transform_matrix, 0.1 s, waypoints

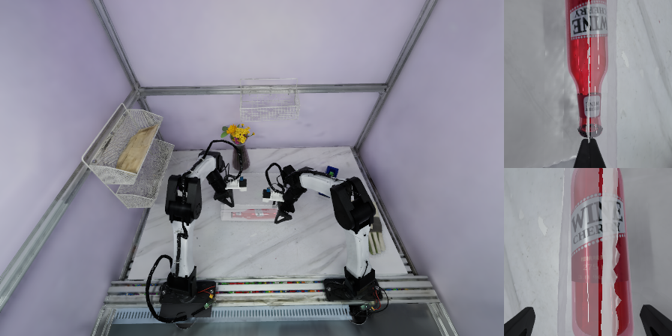R 297 -45 41, -28 53 -80, 94 0 -33, 93. L 329 154 77, -40 -44 -81, -90 3 43, 1. Camera -146 61 888, 65 0 -76, -2 -100 -1
right matrix: 0.171 0.945 -0.279 0.297 0.851 0.001 0.525 -0.045 0.496 -0.327 -0.804 0.041; gripper: 0.093
left matrix: 0.165 -0.901 -0.402 0.329 -0.899 0.030 -0.436 0.154 0.405 0.433 -0.805 0.077; gripper: 0.001

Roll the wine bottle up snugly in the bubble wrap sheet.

right matrix: 0.192 0.928 -0.319 0.281 0.850 0.006 0.527 -0.042 0.491 -0.372 -0.787 0.040
left matrix: 0.180 -0.907 -0.381 0.332 -0.897 0.008 -0.443 0.154 0.404 0.421 -0.812 0.073; gripper: 0.000
